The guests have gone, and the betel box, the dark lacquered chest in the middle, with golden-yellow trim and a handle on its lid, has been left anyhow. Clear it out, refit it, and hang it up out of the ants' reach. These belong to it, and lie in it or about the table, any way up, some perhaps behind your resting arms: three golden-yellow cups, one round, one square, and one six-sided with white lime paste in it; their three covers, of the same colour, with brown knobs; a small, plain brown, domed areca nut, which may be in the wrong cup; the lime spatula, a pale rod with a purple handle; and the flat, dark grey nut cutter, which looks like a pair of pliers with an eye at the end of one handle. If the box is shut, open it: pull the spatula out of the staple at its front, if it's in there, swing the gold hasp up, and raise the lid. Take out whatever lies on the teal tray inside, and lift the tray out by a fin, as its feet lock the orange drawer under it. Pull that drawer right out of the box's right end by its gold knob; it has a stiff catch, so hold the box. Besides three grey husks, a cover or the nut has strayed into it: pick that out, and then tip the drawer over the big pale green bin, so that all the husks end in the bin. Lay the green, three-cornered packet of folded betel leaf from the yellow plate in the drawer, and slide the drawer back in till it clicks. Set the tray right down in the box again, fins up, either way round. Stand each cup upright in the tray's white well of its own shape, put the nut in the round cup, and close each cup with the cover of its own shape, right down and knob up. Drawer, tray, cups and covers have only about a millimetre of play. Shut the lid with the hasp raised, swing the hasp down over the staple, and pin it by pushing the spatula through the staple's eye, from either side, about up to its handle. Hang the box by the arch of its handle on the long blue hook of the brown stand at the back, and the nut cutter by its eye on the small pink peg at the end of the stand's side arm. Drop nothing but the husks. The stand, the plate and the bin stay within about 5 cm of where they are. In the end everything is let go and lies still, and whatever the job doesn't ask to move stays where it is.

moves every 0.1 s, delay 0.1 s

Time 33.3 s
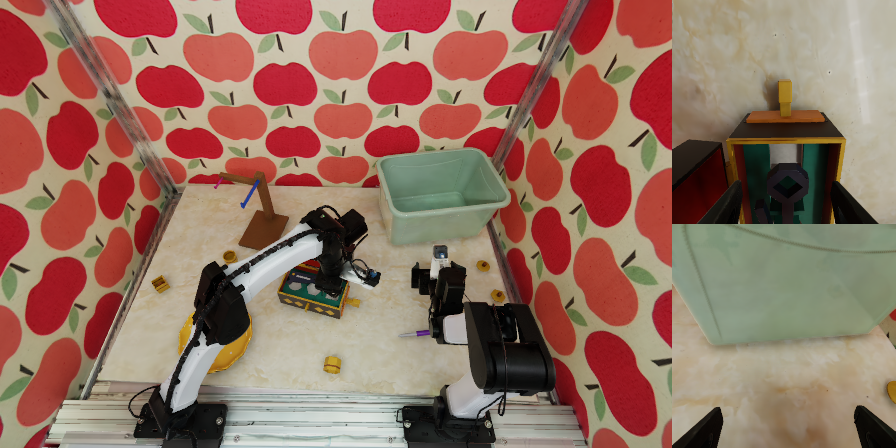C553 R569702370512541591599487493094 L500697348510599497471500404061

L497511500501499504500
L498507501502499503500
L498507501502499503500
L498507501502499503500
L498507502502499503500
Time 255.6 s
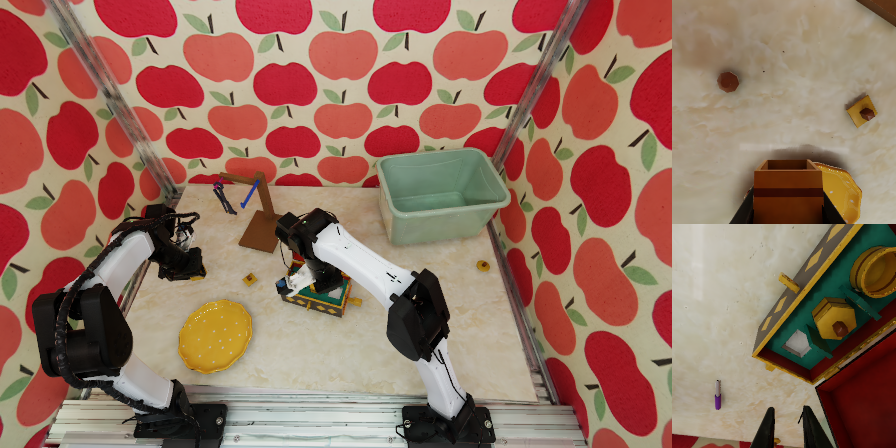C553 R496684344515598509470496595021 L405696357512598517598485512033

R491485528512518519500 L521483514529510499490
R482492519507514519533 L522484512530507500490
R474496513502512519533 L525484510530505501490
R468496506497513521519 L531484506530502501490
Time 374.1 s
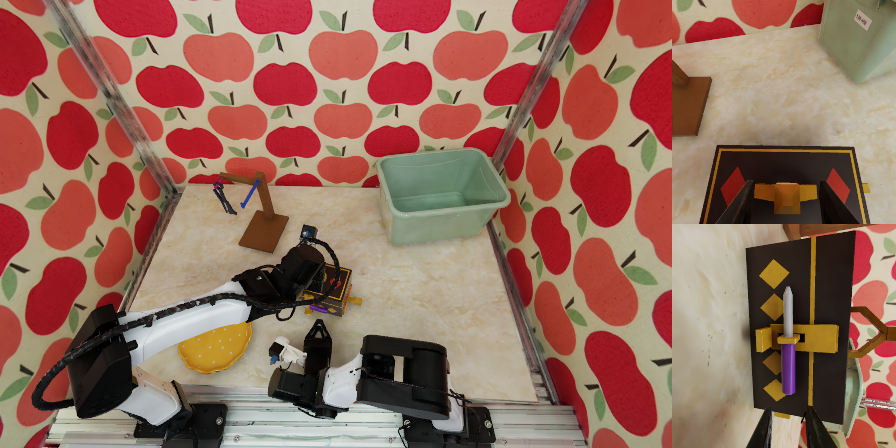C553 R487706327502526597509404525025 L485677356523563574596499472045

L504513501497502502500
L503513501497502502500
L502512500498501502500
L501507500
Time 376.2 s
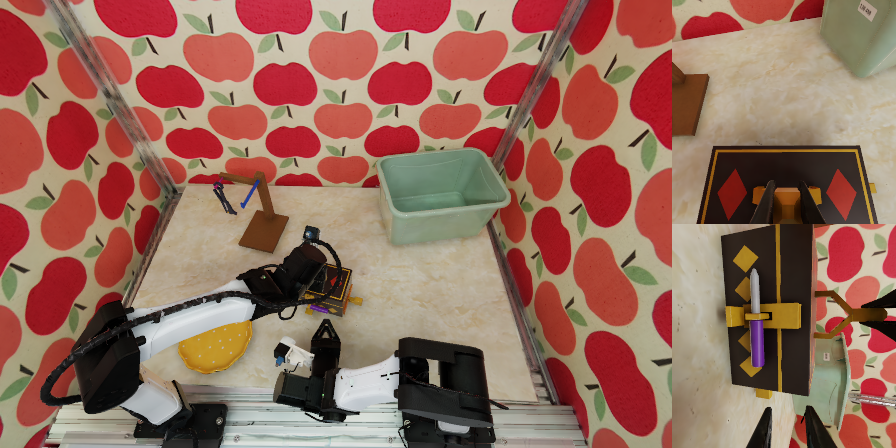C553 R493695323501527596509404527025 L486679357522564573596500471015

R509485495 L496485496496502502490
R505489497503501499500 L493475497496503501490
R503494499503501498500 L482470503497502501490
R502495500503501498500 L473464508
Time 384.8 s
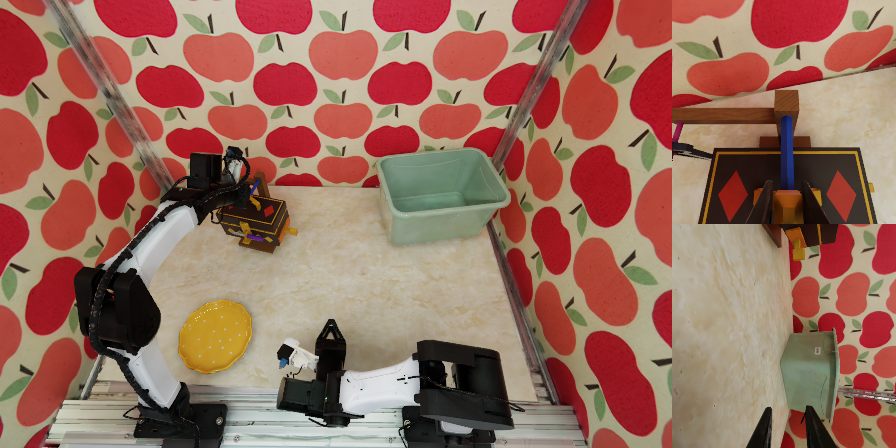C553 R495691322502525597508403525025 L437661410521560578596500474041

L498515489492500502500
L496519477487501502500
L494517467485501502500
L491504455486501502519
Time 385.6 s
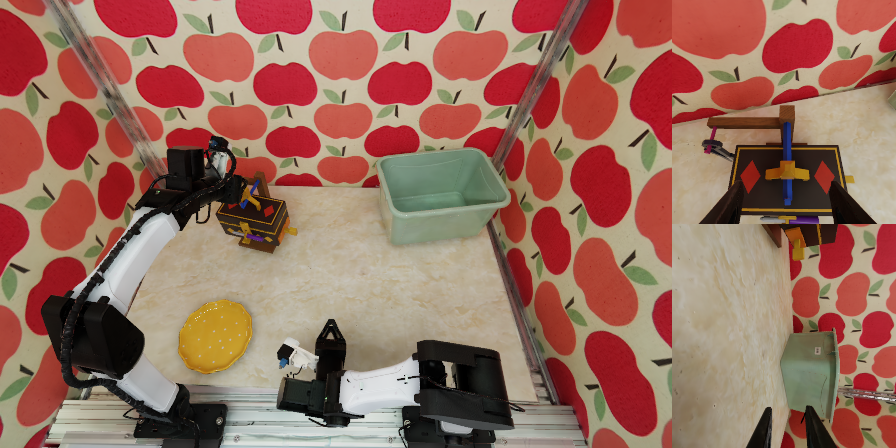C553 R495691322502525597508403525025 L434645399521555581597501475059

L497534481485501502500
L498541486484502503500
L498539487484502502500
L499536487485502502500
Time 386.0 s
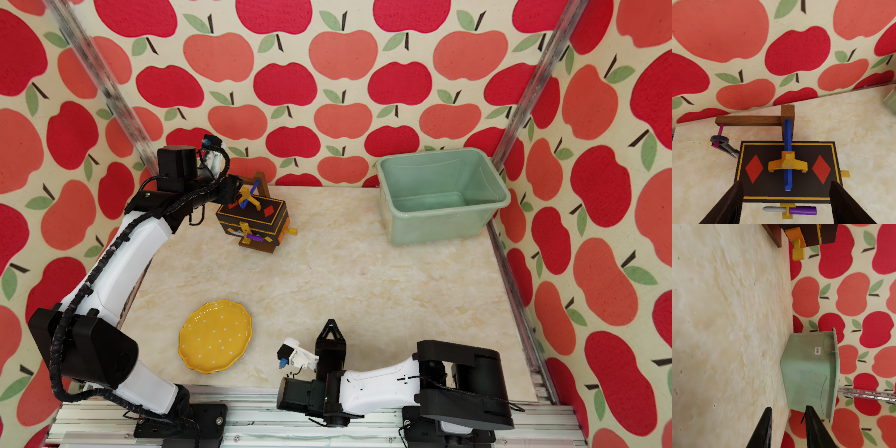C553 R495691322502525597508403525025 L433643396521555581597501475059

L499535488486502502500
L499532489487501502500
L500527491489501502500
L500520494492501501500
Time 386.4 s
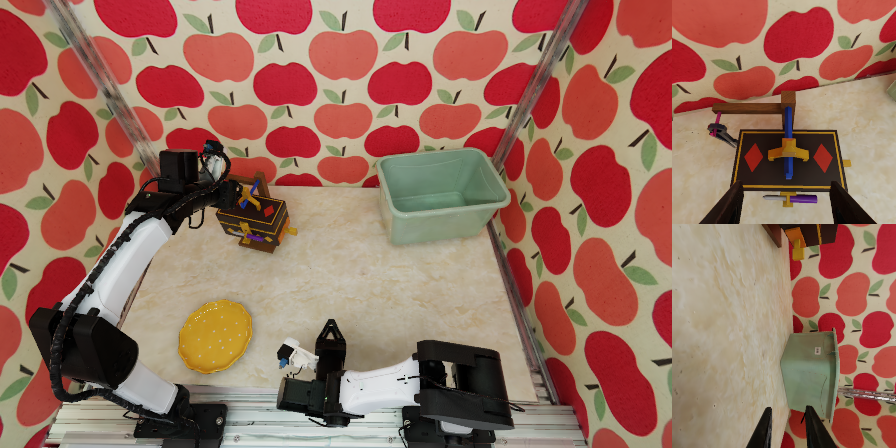C553 R495691322502525597508403525025 L432648394520560577597501475059

L501514497495501501500
L501510499497501500500
L501504500
hold
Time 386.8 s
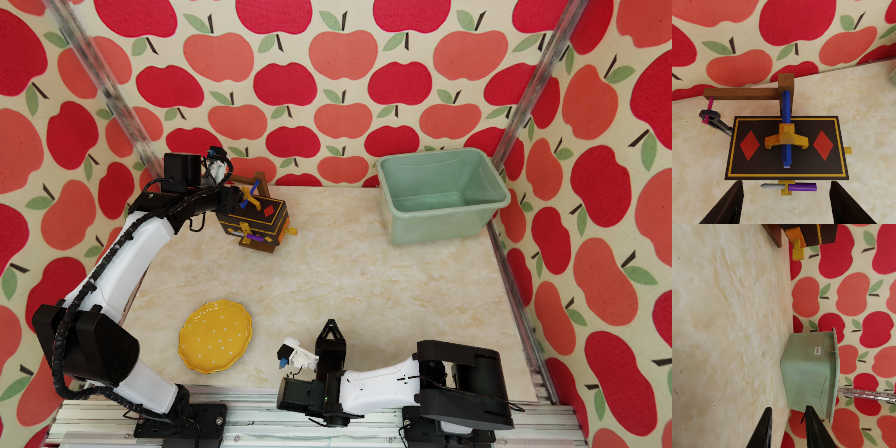C553 R495691322502525597508403525025 L432652393520565573596500474059

L500498501
L500498501
L500498501
L500498501
L500498501
L500498501
L500498501
L499498501
L500498501
L500498501
L500498501
L500498501
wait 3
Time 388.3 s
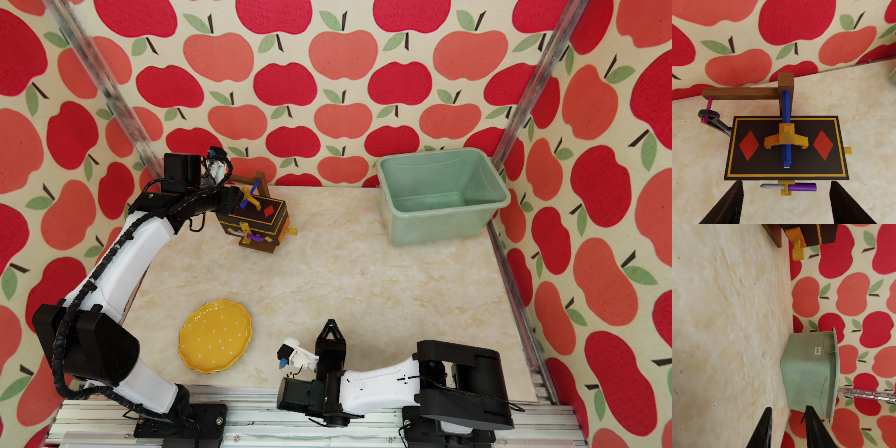C553 R495691322502525597508403525025 L432652393520565573596500474059

hold
hold
hold
hold
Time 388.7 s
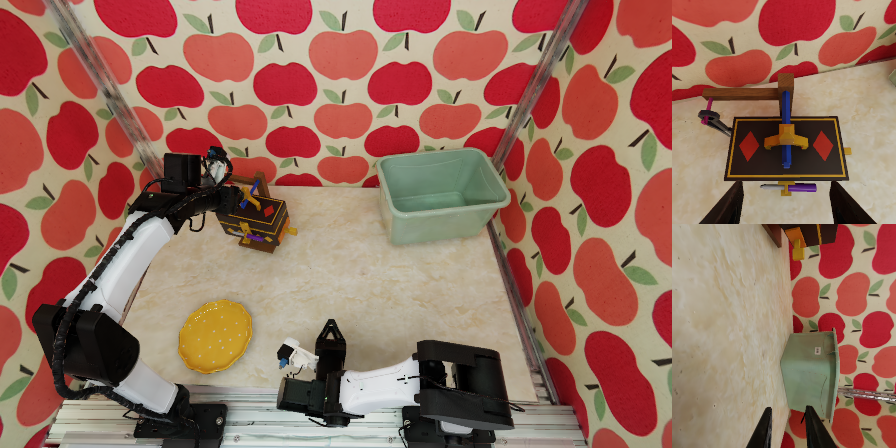C553 R495691322502525597508403525025 L432652393520565573596500473059

done
